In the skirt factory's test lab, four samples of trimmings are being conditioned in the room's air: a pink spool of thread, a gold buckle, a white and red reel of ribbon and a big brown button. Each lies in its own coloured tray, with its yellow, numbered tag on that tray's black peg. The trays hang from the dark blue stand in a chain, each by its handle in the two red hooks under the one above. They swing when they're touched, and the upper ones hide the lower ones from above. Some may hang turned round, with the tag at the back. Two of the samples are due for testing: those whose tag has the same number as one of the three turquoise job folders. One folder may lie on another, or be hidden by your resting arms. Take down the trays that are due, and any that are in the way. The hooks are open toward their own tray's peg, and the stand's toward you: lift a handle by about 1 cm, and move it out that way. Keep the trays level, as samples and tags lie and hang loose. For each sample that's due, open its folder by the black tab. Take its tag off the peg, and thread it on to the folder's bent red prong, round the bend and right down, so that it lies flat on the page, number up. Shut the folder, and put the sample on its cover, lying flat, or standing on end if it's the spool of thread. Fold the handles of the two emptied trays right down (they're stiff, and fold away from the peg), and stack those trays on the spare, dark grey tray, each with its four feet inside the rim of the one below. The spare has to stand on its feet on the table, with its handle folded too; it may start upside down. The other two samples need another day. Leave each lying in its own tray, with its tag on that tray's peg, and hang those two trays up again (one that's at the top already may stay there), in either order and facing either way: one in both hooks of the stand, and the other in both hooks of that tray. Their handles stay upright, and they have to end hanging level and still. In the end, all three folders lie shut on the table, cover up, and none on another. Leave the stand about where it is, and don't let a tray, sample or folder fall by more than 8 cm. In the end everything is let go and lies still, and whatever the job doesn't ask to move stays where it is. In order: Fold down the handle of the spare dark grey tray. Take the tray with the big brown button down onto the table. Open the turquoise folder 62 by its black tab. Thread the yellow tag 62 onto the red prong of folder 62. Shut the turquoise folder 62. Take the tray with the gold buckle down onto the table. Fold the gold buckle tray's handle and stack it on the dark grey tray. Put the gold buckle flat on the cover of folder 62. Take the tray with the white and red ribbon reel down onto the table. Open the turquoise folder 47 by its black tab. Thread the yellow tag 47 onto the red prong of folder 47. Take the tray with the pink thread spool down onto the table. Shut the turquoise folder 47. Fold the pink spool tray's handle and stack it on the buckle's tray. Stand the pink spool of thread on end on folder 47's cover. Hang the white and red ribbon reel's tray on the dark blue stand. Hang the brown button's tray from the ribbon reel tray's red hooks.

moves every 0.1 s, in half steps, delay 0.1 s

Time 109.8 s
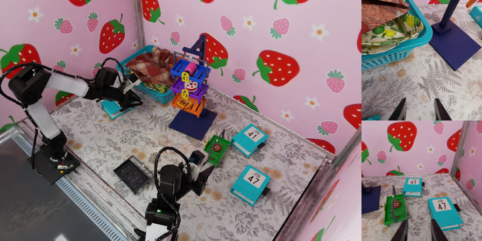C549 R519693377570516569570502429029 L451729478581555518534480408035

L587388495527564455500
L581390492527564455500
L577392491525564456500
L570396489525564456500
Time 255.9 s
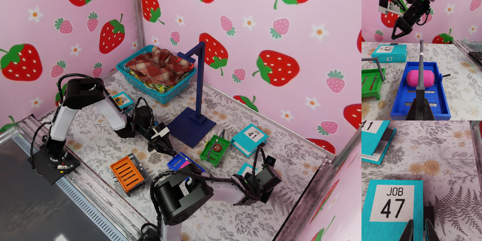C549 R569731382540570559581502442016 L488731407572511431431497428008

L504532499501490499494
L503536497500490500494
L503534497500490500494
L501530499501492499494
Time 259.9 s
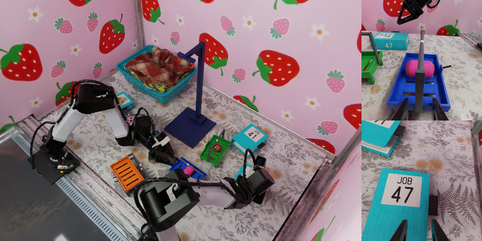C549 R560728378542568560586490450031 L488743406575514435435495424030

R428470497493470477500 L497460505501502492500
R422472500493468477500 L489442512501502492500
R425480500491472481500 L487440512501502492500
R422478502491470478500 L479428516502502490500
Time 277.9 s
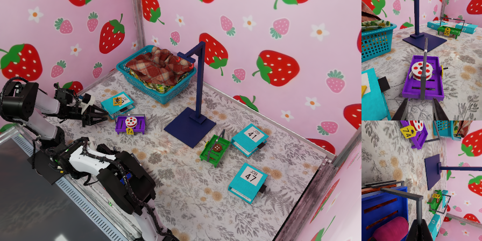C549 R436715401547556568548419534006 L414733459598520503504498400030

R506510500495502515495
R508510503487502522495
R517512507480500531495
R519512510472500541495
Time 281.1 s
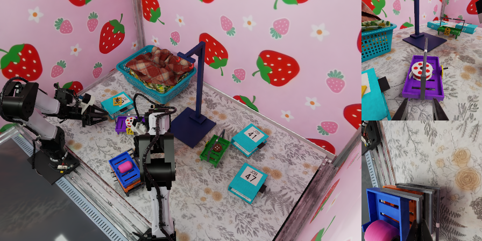C549 R450728410439579495570557544005 L414733459598520503504498400030

R492498491
R492498491
R492498491
R492498491
R495498491
R496500493
R499498493
R499500493
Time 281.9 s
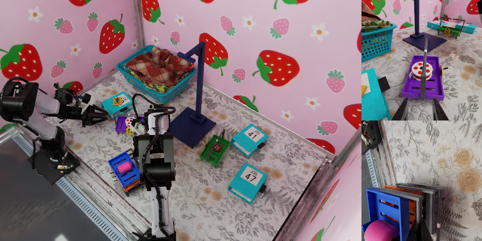C549 R449728410439579494569557545005 L414733459598520503504498400030

R498498494
R499498496
R500498497
hold
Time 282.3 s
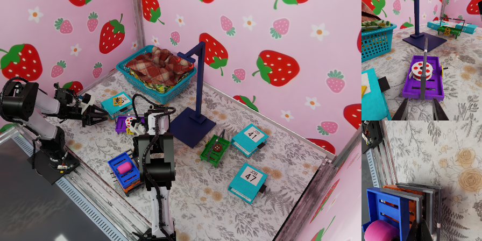C549 R449728409438578494568557545005 L414733459598520503504498400030

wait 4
R500498497499500501516
R501498499499500501516
R500498500499500501513
R501498507
R505492512
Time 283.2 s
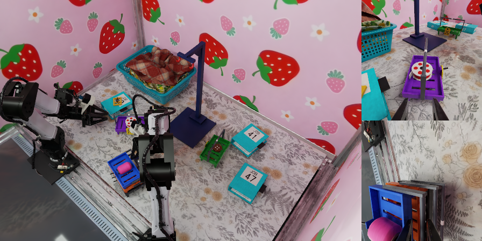C549 R449728408438578491568559543020 L414734459598520503504498400030

R511484512
R516474512
R522464515507500499500
R526452514503506497500
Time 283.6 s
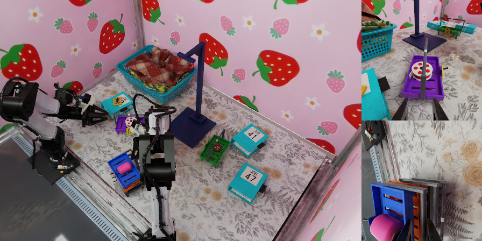C549 R450726408438578491568559543020 L414734459598520503504498400030

R528444510500512494500
R518446505494524490500
R510450499487534485500
R504458496481544479500
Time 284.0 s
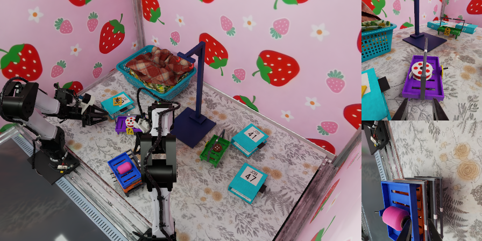C549 R453719408438578494572560535020 L414734459598520503504498400030

R501464499479548476500
R497470497480550475500
R497474500480550475500
R500476500479552473500
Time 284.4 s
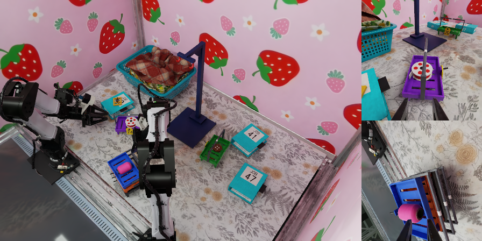C549 R451715406444582496582556512020 L414734459598520503504498400030

R501482499479554473500
R500484500479554473500
R500482500482554473500
R500482500482554473500
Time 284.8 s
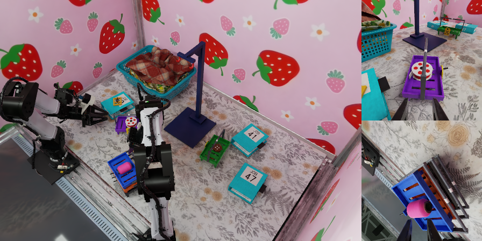C549 R450714404450587496586549488020 L414734459598520503504498400030

R500484500483554472500
R500484503483554472500
R501486501485556474500
R503488503485556474500
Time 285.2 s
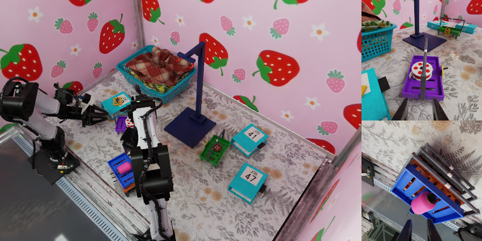C549 R449714401459591494585535460020 L414734459598520503504498400030

R501492501485556474500
R501492504486554472500
R501494504485554471500
R502498506483554472500
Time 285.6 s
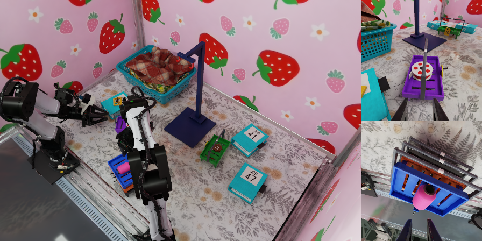C549 R448713398467594493576522438020 L414734459598520503504498400030

R504504504480554472500
R505516506483546475500
R505524509489534478500
R505526512494526481500
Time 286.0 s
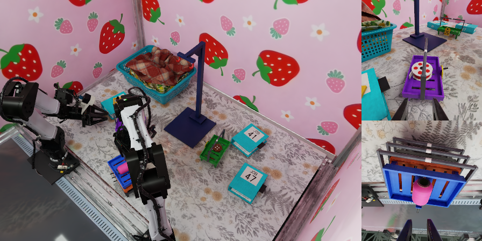C549 R447713397472596489562509422020 L414734459598520503504498400030

R505528512495522483500
R505530512495518483500
R505530512497514484500
R506526513499508487500
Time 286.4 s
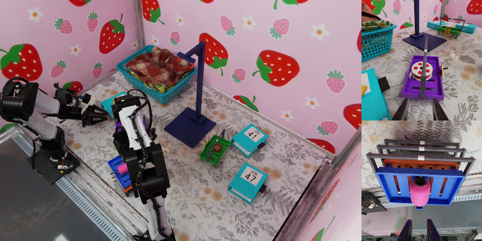C549 R447714396474596488556505418020 L414734459598520503504498400030

R508522515501506489500
R507520517504504489500
R507518517504504489500
R507520517504502489500
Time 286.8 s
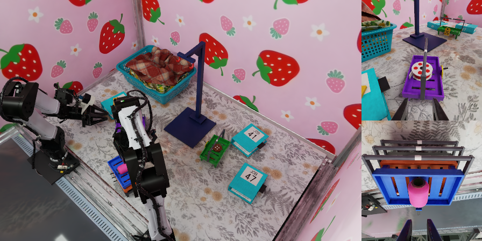C549 R447715396475596488555504416020 L414734459598520503504498400030

R506516516503502492500
R505512512503502495500
R502504506
hold
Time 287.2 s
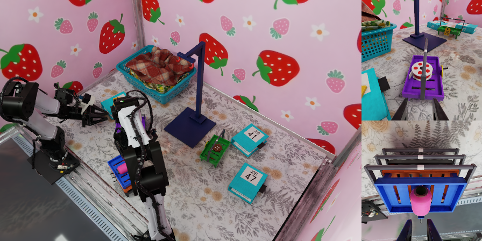C549 R448717398478597489554502416020 L414734459598520503504498400030

hold
hold
hold
R499498499499498501530
